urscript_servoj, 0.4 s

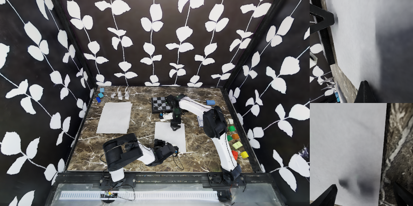R joints 36 135 111 -72 -6 -48, 347 -48 20, -14 2 -99, 98 -14 -14, 87. L joints -67 99 29 16 -44 46, 228 59 13, 80 -12 -59, -59 7 -81, 0. Camera -134 115 885, 62 -2 -79, -2 -100 2
servoj([0.6278, 2.3591, 1.9442, -1.2576, -0.0996, -0.8426]) # right
rq_move(15) # right
servoj([-1.1704, 1.7258, 0.5055, 0.2846, -0.7733, 0.8067]) # left
rq_move(255) # left

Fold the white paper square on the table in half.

servoj([0.6290, 2.3647, 1.9396, -1.2654, -0.1037, -0.8456]) # right
servoj([-1.1687, 1.7306, 0.4945, 0.2593, -0.7674, 0.7992]) # left
